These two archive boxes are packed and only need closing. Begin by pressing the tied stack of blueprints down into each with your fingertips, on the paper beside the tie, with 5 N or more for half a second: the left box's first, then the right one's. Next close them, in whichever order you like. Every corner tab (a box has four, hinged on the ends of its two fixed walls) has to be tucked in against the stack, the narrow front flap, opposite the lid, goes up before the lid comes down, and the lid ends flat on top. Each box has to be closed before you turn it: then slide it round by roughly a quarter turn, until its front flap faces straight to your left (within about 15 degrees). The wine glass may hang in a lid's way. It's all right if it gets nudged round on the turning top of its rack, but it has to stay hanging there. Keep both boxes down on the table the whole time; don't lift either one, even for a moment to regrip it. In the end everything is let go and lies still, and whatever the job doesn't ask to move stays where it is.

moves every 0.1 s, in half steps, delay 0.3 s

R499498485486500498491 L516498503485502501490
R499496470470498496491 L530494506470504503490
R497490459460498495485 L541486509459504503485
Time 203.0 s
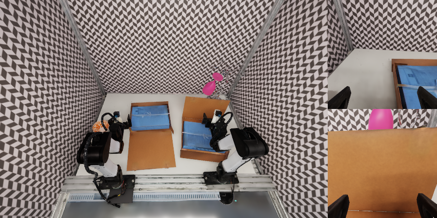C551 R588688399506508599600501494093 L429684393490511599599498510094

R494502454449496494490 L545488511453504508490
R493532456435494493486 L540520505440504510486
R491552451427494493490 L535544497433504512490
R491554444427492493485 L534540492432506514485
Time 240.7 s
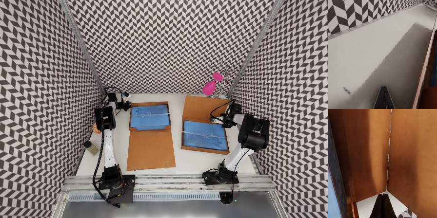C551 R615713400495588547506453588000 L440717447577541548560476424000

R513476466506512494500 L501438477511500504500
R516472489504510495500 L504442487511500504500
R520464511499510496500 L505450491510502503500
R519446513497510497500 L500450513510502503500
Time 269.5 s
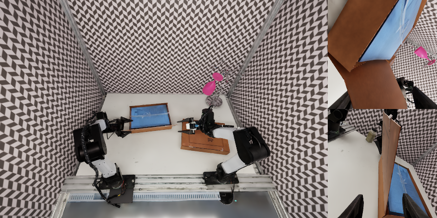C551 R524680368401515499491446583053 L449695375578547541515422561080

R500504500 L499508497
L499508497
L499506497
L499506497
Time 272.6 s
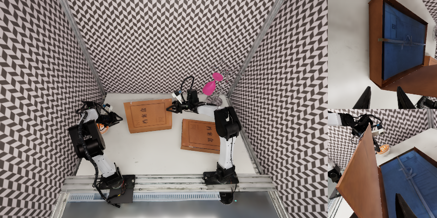C551 R506677400402515491500548588033 L429691386556571542575434511036

R498558539447518468500 L483504547527534547500
R499562535450518467500 L481504546525534546495
R500566532450520467500 L482502549523536545500
R501566530452520465500 L482502549523536545495
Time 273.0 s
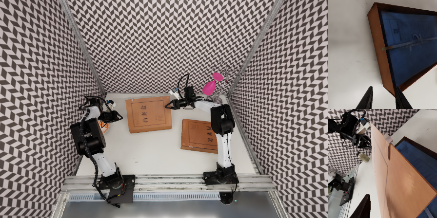C551 R505681407403525492512567573033 L427692391549577542586451490031

R500568525452522465500 L482504549520536547500
R501566521451524469500 L483504547519538546495
R503566518451524471500 L480502548519538546500
R500564513451524476500 L479502550517538545494
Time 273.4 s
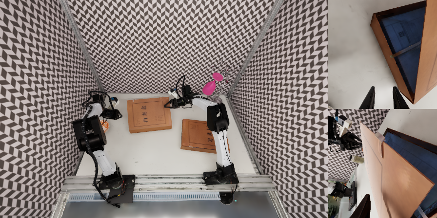C551 R505689412407537494528579555033 L425693397539582541591471471025

R499562510453526476500 L480504548515538545500
R521544507466518482500 L482504549512538546494
R539526509481510487500 L483504547510540545500
R559510513492504493500 L483504547508540545495
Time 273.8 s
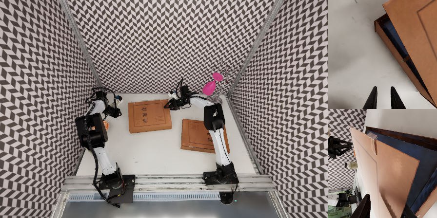C551 R506698415412546495543585531033 L423695403529587540588492453018

R572504517 L483504545507540544500
R569492502503508484500 L484506541504540546500
R556480478503512472500 L485508539502540545500
R528480446509512461492 L484508541500540544500
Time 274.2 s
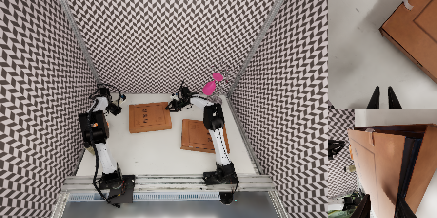C551 R509701415414550493549586518033 L421696410520590540578510438013

R500460430521510456492 L482508541498538544500
R484458427530510455491 L482508541494538542489
R479470434534510454494 L483508539494540542489
R483486442534512454492 L500510546496528532500
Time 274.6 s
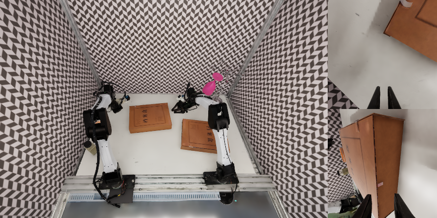C551 R521703411421561498561579510028 L419697418507592538558527423011

R492496447532514454495 L515514549498518520500
R496496448531516451492 L527516557499508510500
R496490448533516452494 L533518559501504504500
R494486448533514452494 L533520559
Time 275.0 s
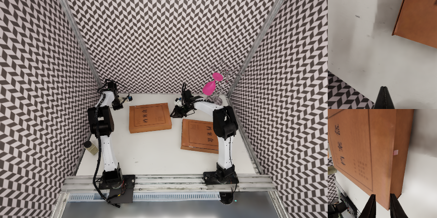C551 R517700396436577506576563516017 L417699425497593536538535414000

R497486446533512452500 L534520556
R500496454531512449492 L542522552
R506506456530514447495 L549526543500494500500
R511524474526514452500 L553530526496494499500
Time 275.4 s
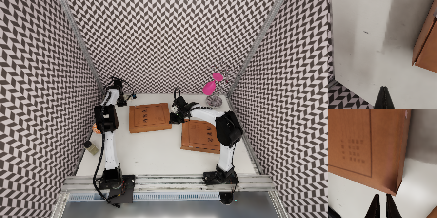C551 R515702384455588516589542520007 L422701435495593537533537413000

R516534490522514459500 L551530512496494499500
R519540506518514466500 L542524506496492499500
R520536511513512473500 L525514502498492499500
R513534511511508478500 L520510504498492499500
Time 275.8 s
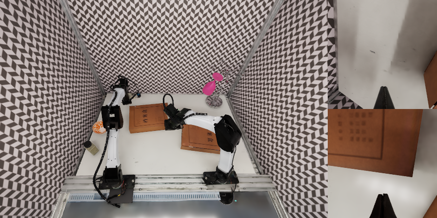C551 R511703375474593527595520523000 L430705443495593538532537413000

R506526513510506482500 L517510506501494498500
R504526512509504484500 L520512504501494498500
R503526511509504484500 L523516501
R498518512511502487500 L523518501
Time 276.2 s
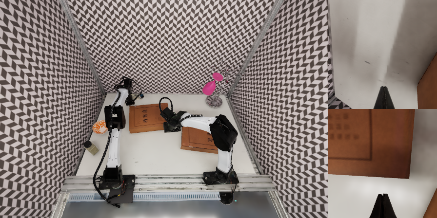C551 R513709376485594531598510518000 L434708443495593536532535412000

R496514513510502489500 L521520501498496499500
R495514515510502489500 L518520502
R495512515510502489500 L516520503
R493504515511500491500 L511516504
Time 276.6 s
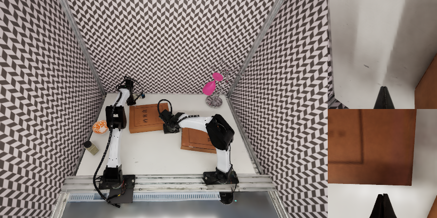C551 R514713376490594532598505517000 L437708443495593536533535412000

R491494514511500493500 L509512505
R491488516512500496500 L507508504
R493488515510500495500 L504506506
R494490513510500495500 L507506504
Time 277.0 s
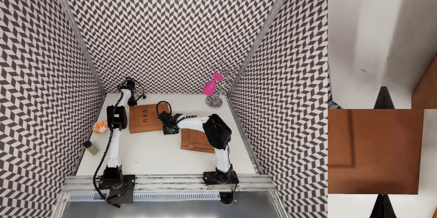C551 R514716376493594532599502516000 L439710443495594535532534412000

R494490513510498495500 L507506504
R497492510508498494500 L506506506
R500498506506498496500 L504504506
R503500505 L501502504
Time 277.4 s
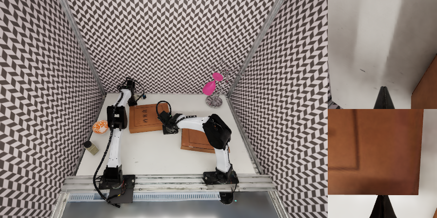C551 R514716377493594533599502515000 L439710443495594535533534412000

R502502501 L499496504
L498492506
L499492504
L497492501
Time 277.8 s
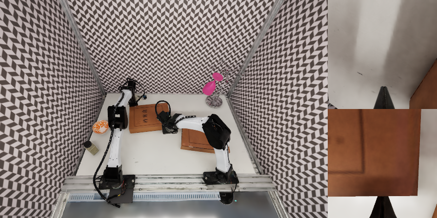C551 R513715378495593537599499515000 L439712443495594534534534412000

L497494501
L498496499
L498496499
L498496499
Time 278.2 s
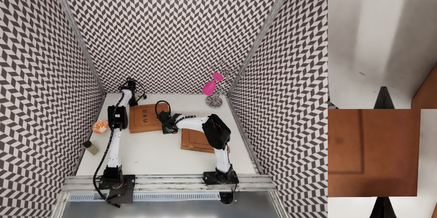C551 R513715378495593537599499516000 L439711443495594535534534413000

L500496500
R494500511 L502496480490500499500
R491500522 L504496461482500496500
R500498534496500505500 L496500442474490496500
R515496537493500508500 L489508425468480494500
R525496538491498510500 L485506417465474493500
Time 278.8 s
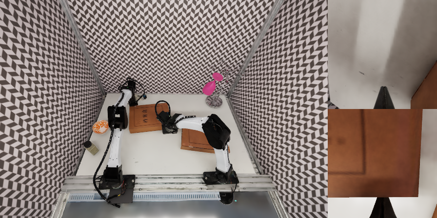C551 R512715379495593537599499517000 L439711443495594534534534412000

R526492542491498514500 L484502415465470491500
R517490544492496516500 L481498410466466489500
R514486547492496516500 L483498398460466487500
R510484554495496515500 L490498389459466484500
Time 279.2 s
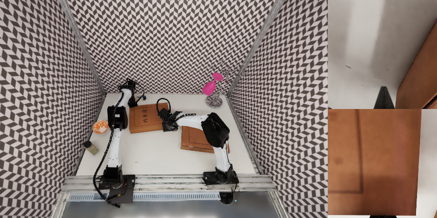C551 R514715383493593535598501517000 L439711436494597525541525412000

R507484557498496514500 L498500386457466484500
R505490556498494512500 L505500384458468480500
R505492554497494510500 L513500384459468478500
R503492554498494508500 L519500384459468476500
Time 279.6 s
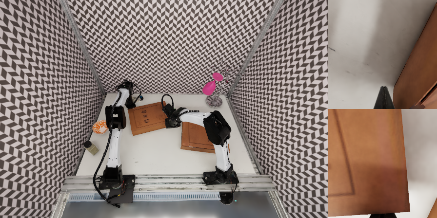C551 R517715388488594530598507518000 L435711429495599515555515418000

R501492555499494508500 L524498388463468473500
R499492554499494508500 L527494391465466472500
R499492554499494508500 L532490395466468470500
R496494558501496509500 L536486402471468472500
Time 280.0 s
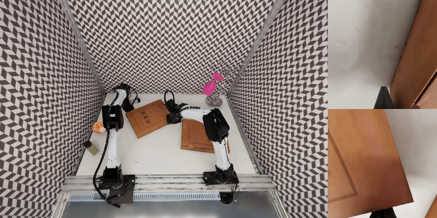C551 R519714396486595529598509520000 L432713418500600502568502427000

R494494557501496509500 L539486406477468474500
R490494556501494509500 L540484410484466478500
R488494555501494511500 L541480421491466482500
R485496552501494511500 L541480432497466484500
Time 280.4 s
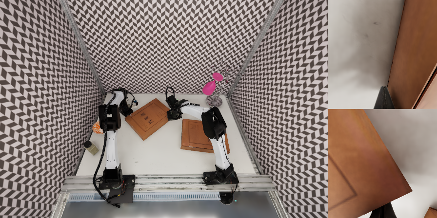C551 R520714404485595529597509522000 L433714406510599492578488438000

R482496549498494512500 L541482438498466487500
R478496548498494512500 L545482439500466487500
R476498547498494512500 L549484440499466489500
R473498544498494514500 L555486442499468489500
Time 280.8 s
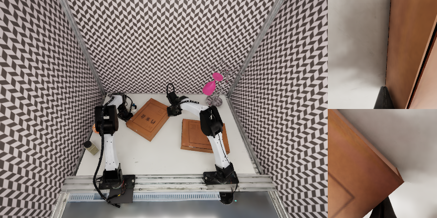C551 R519714413484594530597510523000 L436714395515598491586482452000

R472500541498494514500 L556488445499468489500
R466500539503494516500 L558490445499468489500
R462500540510494516500 L558490445499468489500
R455498540515494520500 L562490447499468489500
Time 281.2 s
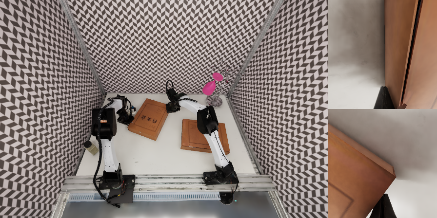C551 R517713422481593532596511524000 L440713387517598496592483466000

R448496548520496521500 L563490449500468487500
R441494550523496526500 L564492452500468487500
R436492553524496531500 L564492454499468489500
R460492539515496526500 L535492465499478489500
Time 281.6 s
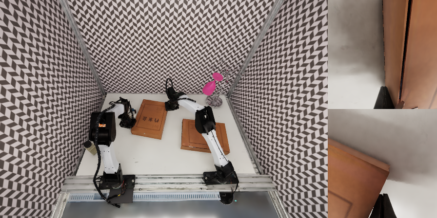C551 R514714427479591535596513525000 L445713380517599500597483481000

R483492526504494520500 L506492475499486491500
R502470501499488510500 L485466482499492491500
R514446488501482504500 L477440482500494494500
R525426476501476496500 L473416481501498496500
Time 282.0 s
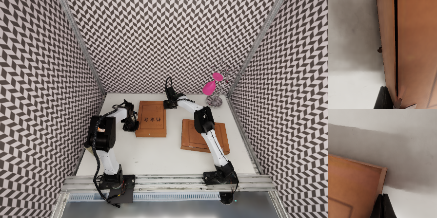C551 R510714434473586543595517526000 L451713375518598503598482493000

R536402468502474492500 L478398482505502497500
R549392461506472489500 L509414471506518500500
R561396455506472487500 L538434454506530502500
R579428452502474486500 L565464443507542504500
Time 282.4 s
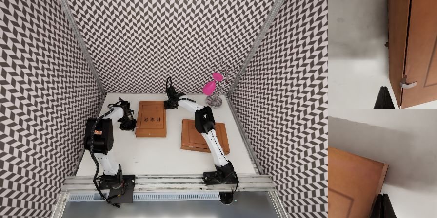C551 R511713432471587540593516533000 L448705375520598506598480497000

R587456453501476485500 L579482444508550507500
R591476454500478487500 L579498446508550509500
R589482453502478488500 L574504453509550511500
R581474459505478491500 L573504459513550511500
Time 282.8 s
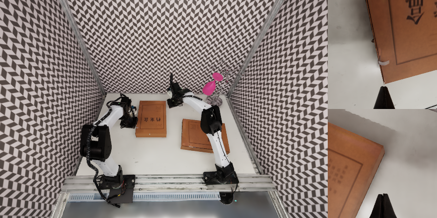C551 R517701427472588539589509545000 L452695374521597511597481486000

R577464464509478492500 L571502462517550512500
R574460467510478495500 L571498464518548510500
R576466466508478494500 L570498466518548510500
R577470464506480494500 L569500468517548512500
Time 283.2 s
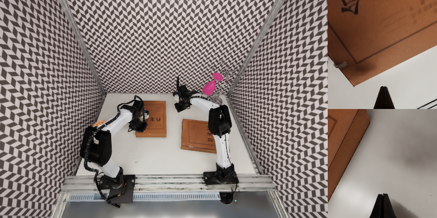C551 R534702417479592533584501554000 L469695366519598510589487456000

R578476462506480494500 L568500467517548512500
R576478460504480495500 L569500468517546512500
R576478460504480495500 L570502472517544512500
R576476462504482495500 L575502476517542514500
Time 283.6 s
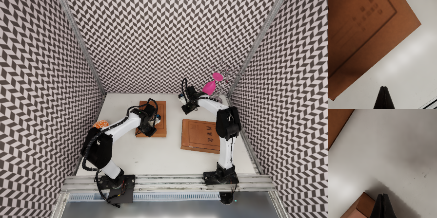C551 R547701412482593532579495561000 L483695361519597513575494434000

R575478457502482494500 L576502481517542514500
R578480462502482494500 L578500481515540513500
R581484465499482496500 L576500481515540513500
R585488473497482495500 L574500480515538513500
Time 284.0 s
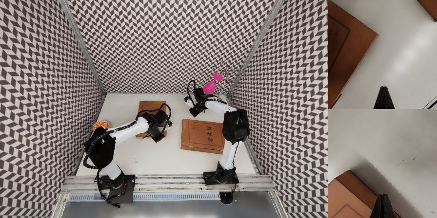C551 R560700406485594531574490567000 L496695355517597515556503417000

R584490475496484494500 L573500478515538513500
R581490478494482494500 L571502475514536515500
R579490478494482494500 L571502475514534515500
R580488482494482494500 L569504474511532516500
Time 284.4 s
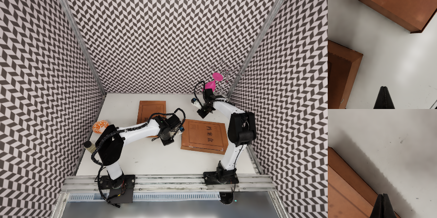C551 R575699404489595530569485571000 L510695351517597518538511408000

R582486487496482494500 L566504473511532518500
R583484491496482494500 L566504473511530518500
R583488491496482494500 L564506471511530518500
R579504490492478493500 L559518473510528520500
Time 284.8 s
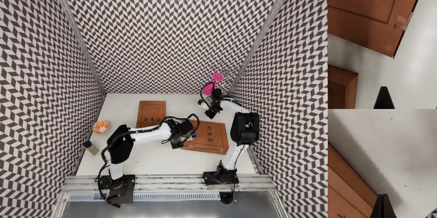C551 R589699403493596527563483575000 L525694347517596522520518404000

R576520487488476492500 L554530476512528521500
R553540486484472492500 L530552487510522520500
R535550484481470494500 L508562496509516518500
R518550485481472494500 L496560505508512515500
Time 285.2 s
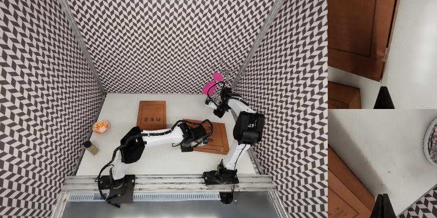C551 R603697404497596527557480580000 L539695343516596525505524403000

R508532488486480498500 L494544506507508511500
R506524489490484499500 L492544504505506510500
R503518490492486499500 L491544503504506508500
R501522490492488499500 L491546503503506509500
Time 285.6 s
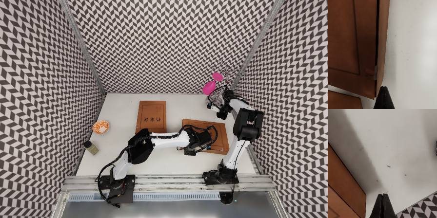C551 R610705403499598519545484588000 L543701342513596527496527404000

R501524492491490501500 L489546501503506509500
R501522492491490501500 L491542503503504509500
R499522491491492501500 L489540503503504509500
R498520493493492502500 L489540501503504509500
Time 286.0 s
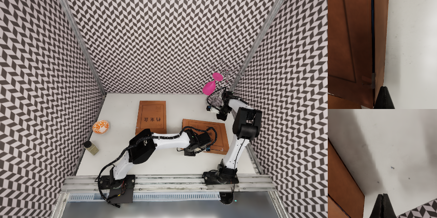C551 R610708403500599515538486591000 L544705342513595528494529404000

R496518494493492502500 L487540500503504509500
R496512494495494503500 L485534499501504509500
R494508494495496503500 L485528499501504509500
R494502494 L486524498502502507500
